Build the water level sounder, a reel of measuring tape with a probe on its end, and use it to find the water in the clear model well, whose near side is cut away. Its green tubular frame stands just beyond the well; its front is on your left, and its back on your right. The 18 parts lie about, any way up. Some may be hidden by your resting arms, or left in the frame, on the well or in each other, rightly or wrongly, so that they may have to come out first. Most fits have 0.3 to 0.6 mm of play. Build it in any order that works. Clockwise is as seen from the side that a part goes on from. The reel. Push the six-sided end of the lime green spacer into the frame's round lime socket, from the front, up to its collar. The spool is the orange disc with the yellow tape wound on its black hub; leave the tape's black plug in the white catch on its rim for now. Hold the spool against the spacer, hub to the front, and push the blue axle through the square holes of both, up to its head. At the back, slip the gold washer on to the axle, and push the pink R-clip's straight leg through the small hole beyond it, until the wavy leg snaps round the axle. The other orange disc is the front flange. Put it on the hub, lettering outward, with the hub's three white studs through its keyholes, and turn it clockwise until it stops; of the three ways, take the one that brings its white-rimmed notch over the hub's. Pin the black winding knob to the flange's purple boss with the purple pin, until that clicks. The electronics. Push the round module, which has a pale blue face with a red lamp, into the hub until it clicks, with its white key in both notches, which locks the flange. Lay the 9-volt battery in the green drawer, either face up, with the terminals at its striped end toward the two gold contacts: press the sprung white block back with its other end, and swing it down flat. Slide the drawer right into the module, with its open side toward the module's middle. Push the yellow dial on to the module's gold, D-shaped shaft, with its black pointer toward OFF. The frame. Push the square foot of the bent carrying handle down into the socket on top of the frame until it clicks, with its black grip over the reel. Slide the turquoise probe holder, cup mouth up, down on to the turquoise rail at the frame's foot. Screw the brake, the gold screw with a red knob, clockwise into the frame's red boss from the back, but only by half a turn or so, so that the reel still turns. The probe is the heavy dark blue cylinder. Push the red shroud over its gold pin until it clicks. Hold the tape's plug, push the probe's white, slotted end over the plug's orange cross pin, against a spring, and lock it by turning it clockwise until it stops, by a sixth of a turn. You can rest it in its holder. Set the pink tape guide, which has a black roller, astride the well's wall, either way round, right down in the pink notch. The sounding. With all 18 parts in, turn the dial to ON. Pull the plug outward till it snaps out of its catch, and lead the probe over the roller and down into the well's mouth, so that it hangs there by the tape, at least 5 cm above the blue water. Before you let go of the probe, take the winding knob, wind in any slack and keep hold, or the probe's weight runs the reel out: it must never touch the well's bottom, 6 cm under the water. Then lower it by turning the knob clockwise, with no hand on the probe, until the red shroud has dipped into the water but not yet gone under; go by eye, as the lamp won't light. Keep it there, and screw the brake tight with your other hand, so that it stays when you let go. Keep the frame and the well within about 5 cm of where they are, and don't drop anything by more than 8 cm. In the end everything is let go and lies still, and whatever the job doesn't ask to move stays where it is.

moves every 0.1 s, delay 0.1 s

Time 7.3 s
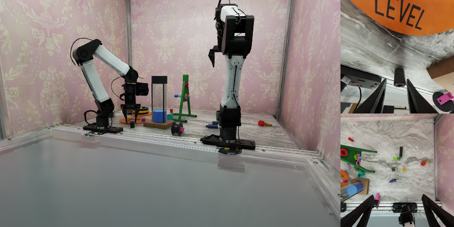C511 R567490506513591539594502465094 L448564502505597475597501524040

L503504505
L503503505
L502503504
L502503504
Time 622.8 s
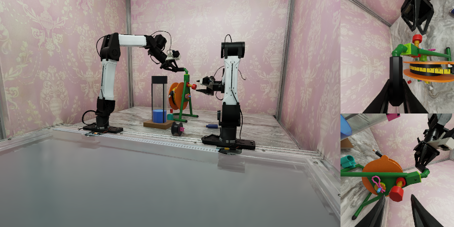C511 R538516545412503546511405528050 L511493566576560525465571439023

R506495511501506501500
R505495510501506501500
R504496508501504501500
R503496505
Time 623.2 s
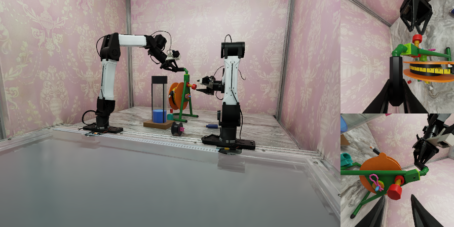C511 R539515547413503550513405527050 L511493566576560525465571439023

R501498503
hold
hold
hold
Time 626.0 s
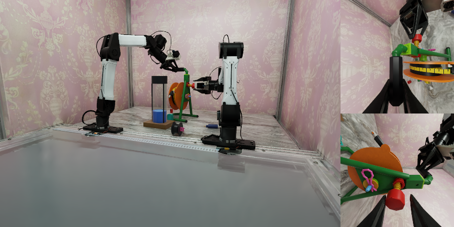C511 R534515552415503553499400504039 L511493566576560525465571439023

R500499500500500500468
R500499500500500500469
R500499500500500500469
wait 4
R502498499
R503496499
R503496499
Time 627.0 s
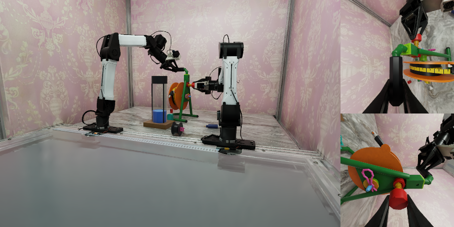C511 R534515552415504553498400504032 L511493566576560525465571439023

R502495499
R502495499
R501496499
R502496498
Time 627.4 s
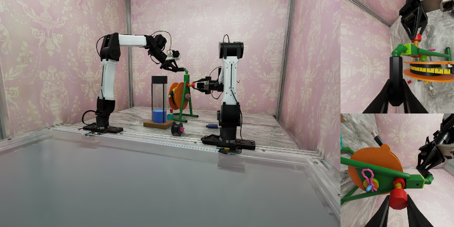C511 R534515552415504552499400505032 L511493566576560525465571439023

R501496498
R501496498
R500496498
R500496498
R500496498
R500496498
R500498499
hold
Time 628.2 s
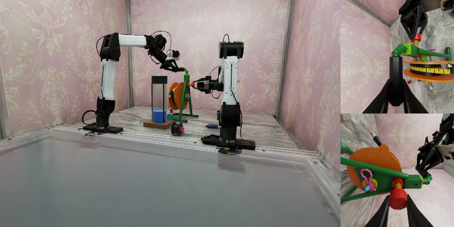C511 R534514552415504552498400504032 L511493566576560525465571439023

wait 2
R498500501
R496501502
R495501502493500504490
R496501502486500508490
R496501502480501512490
R496500503477501514490
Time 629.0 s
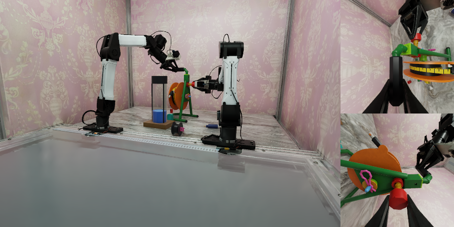C511 R534514552415504552502401510032 L511493566576560525465571439023

R496500503475501515490
R496500503474501516490
R495500503473500516490
R495500503473500516490
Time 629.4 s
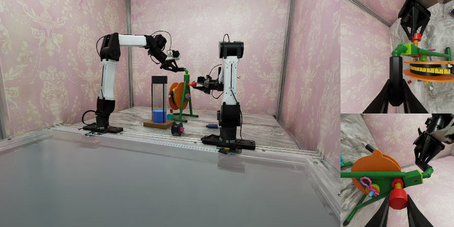C511 R534514552415504552515406531032 L511493566576560525465571439023

R495500503473500517490
R494499503474500517490
R494499503474501516490
R494500503475501516490
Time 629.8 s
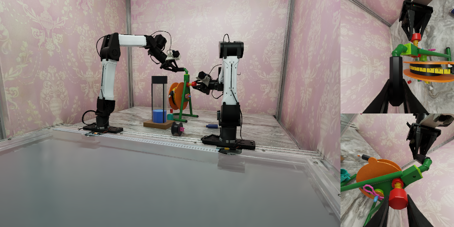C511 R534515552414504552528420553032 L511493566576560525465571439023

R494500504475501516490
R494499503475501516490
R493499504475501516490
R493499504475501516490
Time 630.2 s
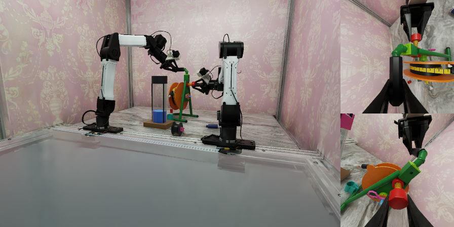C511 R534515552414505551539442572032 L511493566576560525465571439023

R494498504482501512490
R494498504489500508490
R494498504495500505490
R494498504498500503490
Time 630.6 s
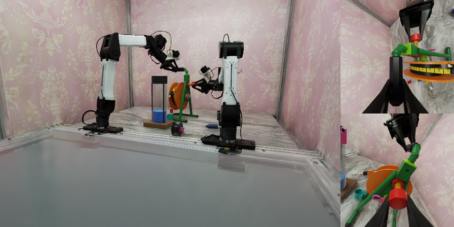C511 R534515552414505551545458579032 L511493566576560525465571439023

R494498504
R494498504
R494498504
R494498503
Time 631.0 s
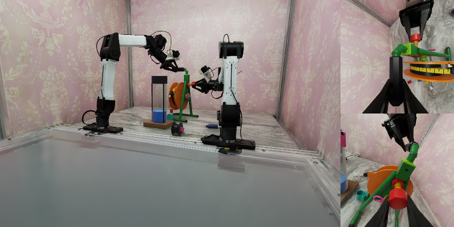C511 R534515552414504551545461580032 L511493566576560525465571439023

R495497503503500499490
R498497501
R501497499
R501497499
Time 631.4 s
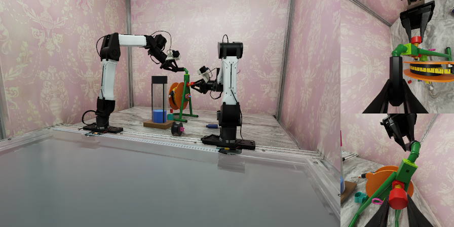C511 R532516553415504552546461579032 L511493566576560525465571439023

R501497499
R501497499
R501497500
R501497500
R501497500
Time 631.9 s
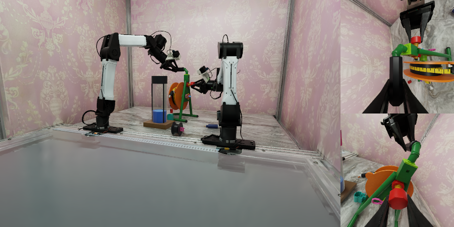C511 R532516553414504552546460579032 L511493566576560525465571439023

R501497500
R501497500
R501497500
R500498500
R498499500
R497500501500500500490
R496500501
R495500502 L501500499
R495500502
R495500502
R494500501
R495500501
R494500501
R494500501
R494500501
R494500501
R494500501
R495500501
R495500501
R495500501
R495500501
R495500501
R496500500493500504490
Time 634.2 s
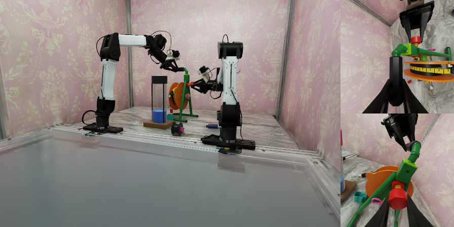C511 R532516553414504551545460579032 L510493566576560526465571439023

R497499500486500508490
R497500500479500512490
R497500499475500514490
R496499499473500515490
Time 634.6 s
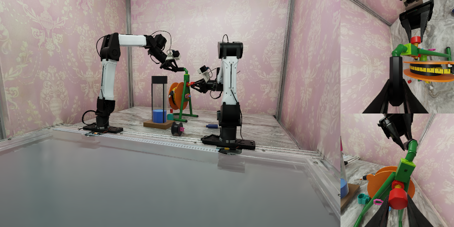C511 R532516553414504551547470583032 L510493566576560526465571439023

R496499498472499516490
R496500498471499516490
R495500498471499516490
R495500498471499516490
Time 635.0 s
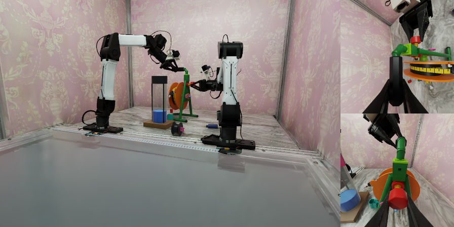C511 R532516553413505550550497587032 L510493566576560526465571439023

R495500498471500517490
R495500498471500517490
R495500498472499516490
R495500498473499516490
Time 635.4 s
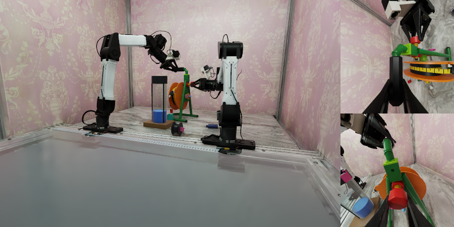C511 R532516553413504549548527583032 L510493566576560526465571439023

R495500498473499516490
R495499499473500516490
R495499499474500516490
R495498499474499516490
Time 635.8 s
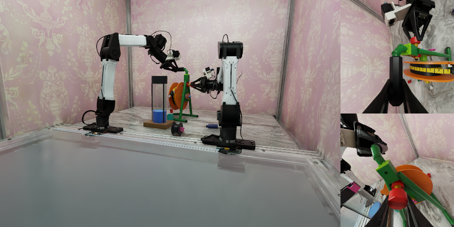C511 R532516553413504549543554573032 L510493566576560526465571439023

R495499499474499516490
R495499498475499516490
R495498499475499515490
R495498499475499515490
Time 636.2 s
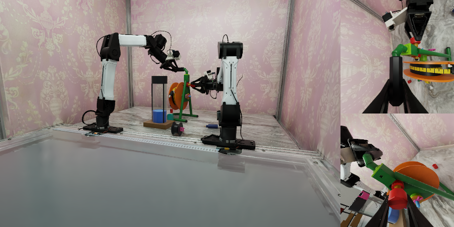C511 R532516552412503548533576556032 L510493566576560526465571439023

R495498499475499515490
R495498499475499515490
R495498499475499515490
R495498499476499515490
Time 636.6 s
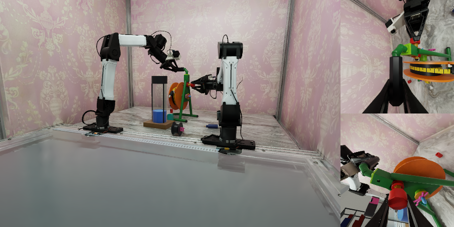C511 R532515552412502548520593531032 L510493566576560526465571439023

R495498499476499516490
R495498499476499516490
R495498499476499515490
R494498498476499515490
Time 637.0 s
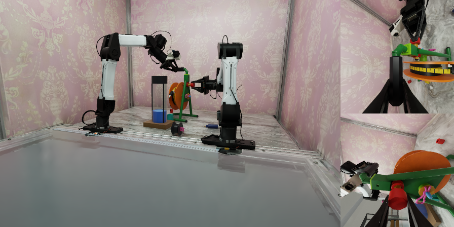C511 R531515552412501548507599510032 L510493566576560526465571439023

R494498498476499515490
R494498498476499515490
R495498498476500515490
R495498498476500515490
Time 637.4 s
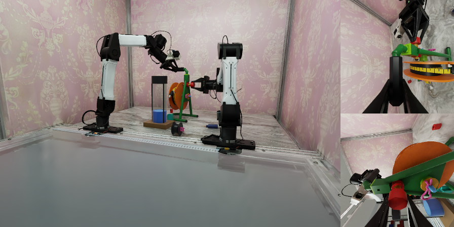C511 R531515552412500548493599486032 L510493566576560526465571439023

R495498498476500515490
R495498498483500511490
R495499498491499507490
R495499498496499504490
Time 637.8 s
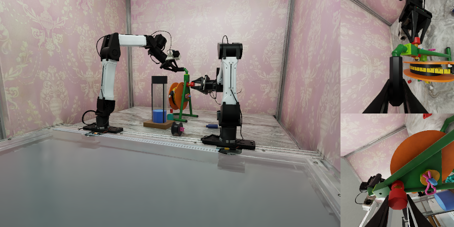C511 R531515552412500548481592465032 L510493566576560526465571439023

R495499498
R495499498
R495499498
R495499498
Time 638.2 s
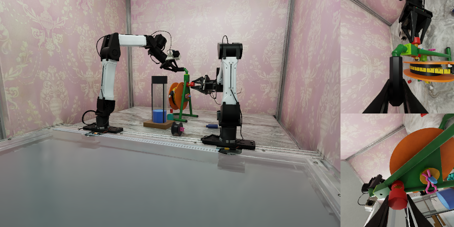C511 R531515552412500548479590461032 L510493566576560526465571439023

R495499498
R495499498
R495499498
R495499498
R495499498
R495499498
R497500499501499499490
R499500500499500499490
R499500500499500499515
R499500500500500499515
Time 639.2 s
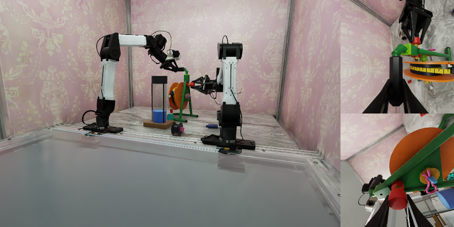C511 R531515552412500548478589461032 L510493566576560526465571439023

R499500500500500499513
R507508499497502499500
R513512500494503499500
R514513500494504500500
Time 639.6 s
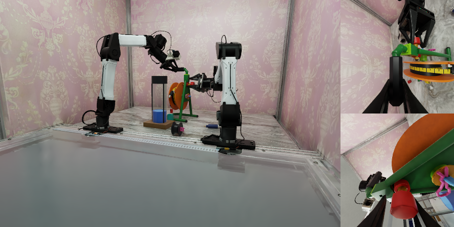C511 R526512552410498544481592465046 L510493566576560526465571439023

R513513501494505500500
R509513502496506500500
R506512501515506489500
R502509501534504479500
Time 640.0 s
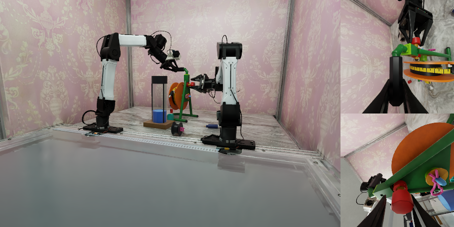C511 R529513553412500548481592465046 L511493566576560526465571439023

R501505500549502470500
R500504499556501466500
R500504499560500464500
R500505499562500463500
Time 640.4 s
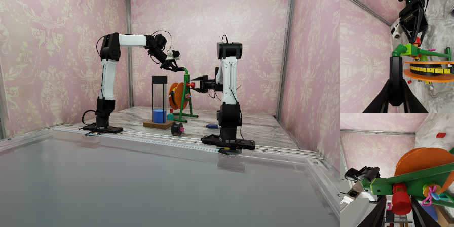C511 R530514553413500549506599510046 L511493566576560526465571439023

R499505499562500463500
R499505499562500463500
R499505499544500473500
R499505498527500483500
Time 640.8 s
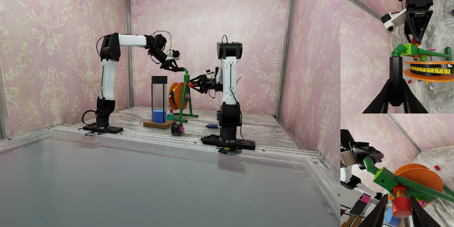C511 R530514554413501549536569562046 L511493566576560526465571439023

R499505498512500492500
R499505498505500496500
R499505498
R499505498
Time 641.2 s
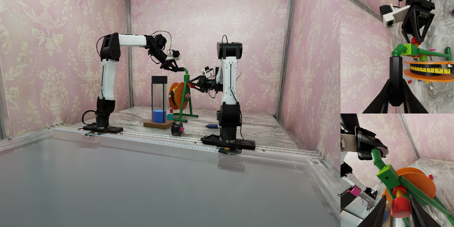C511 R530514554413501549542552574046 L511493566576560526465571439023

R499505499
R499504499497500501500
R499503499497500501500
R499502500
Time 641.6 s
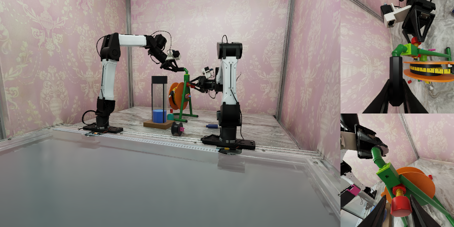C511 R530515553413502549543552574046 L511493566576560526465571439023

R499501500
hold
R500500500499500501460
R500499500499500501460
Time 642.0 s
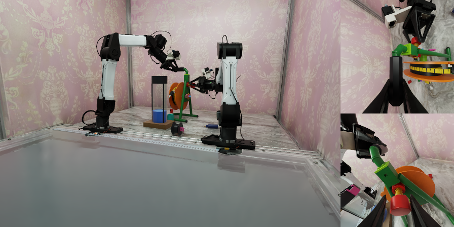C511 R530515553413502550543553573040 L511493566576560526465571439023

R500499500500500501468
R500499499500499500468
R500499499501499500468
hold
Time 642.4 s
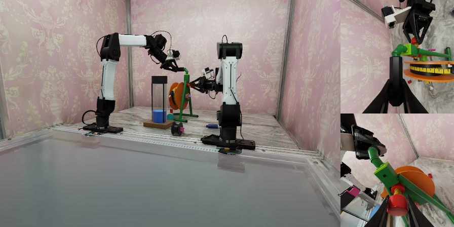C511 R530515554413502550543554572033 L511493566576560526465571439023

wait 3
R498500500495500502490
R497500501489500505490
R498500501475500513490
R500500501462501521490
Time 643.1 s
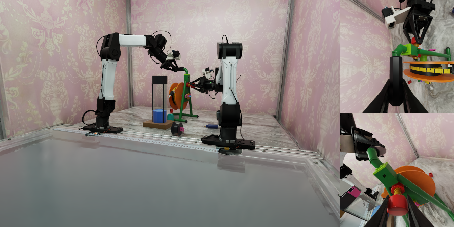C511 R530515554413502550542559570033 L511493566576560526465571439023

R500500501453501526490
R500500501448501529490
R500500501445501531490
R499500502443502532490
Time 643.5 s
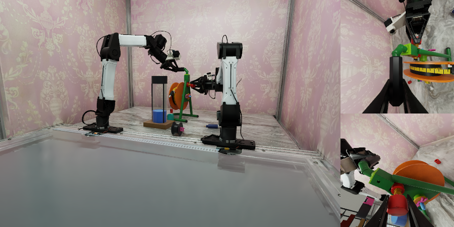C511 R531515553413502550526587541033 L511493566576559525465571439023

R499500502443502532490
R499501502442502533490
R499501501443501532490
R499501501444502529490
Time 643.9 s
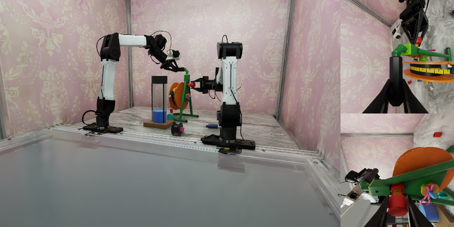C511 R530515553414501551496600491033 L511493566576559525465571439023

R499501501459501520490
R499501501474501512490
R499502502485500506490
R499502502491500503490
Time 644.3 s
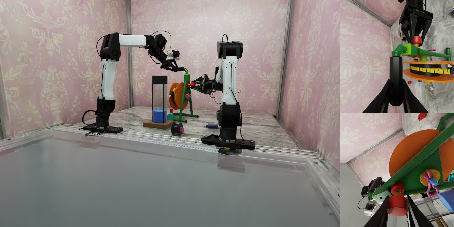C511 R531515553414503552478588458033 L511493566576559525465571439023

R499502502493499502490
R499502502495499501490
R499502501496499501490
R499502501
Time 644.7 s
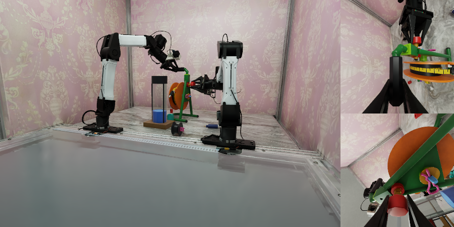C511 R530515553414504551476585453033 L511493566576559525465571439023

R499502501
R499502501
hold
hold
